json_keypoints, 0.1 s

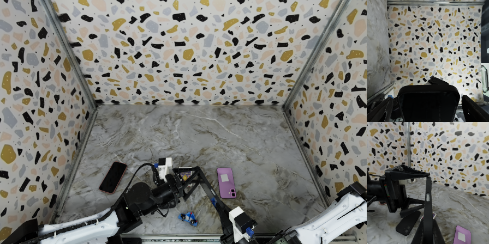R 58 -55 289, 88 47 0, 47 -88 8, 9. L 158 13 269, 46 -88 9, -4 9 100, 86. Camera -138 62 889, 65 -1 -76, 0 -100 1
{"right": {"points": [-47.5, -111.9, 289.5, 51.4, -42.5, 288.0, 65.0, -67.6, 290.2]}, "left": {"points": [103.3, 119.3, 257.5, 156.2, 17.8, 321.5, 160.4, 8.8, 216.2]}}

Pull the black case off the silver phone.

{"right": {"points": [-47.5, -111.8, 289.0, 53.5, -46.2, 287.9, 62.9, -63.8, 289.4]}, "left": {"points": [103.4, 119.3, 258.2, 156.5, 16.8, 309.9, 160.3, 9.8, 230.2]}}
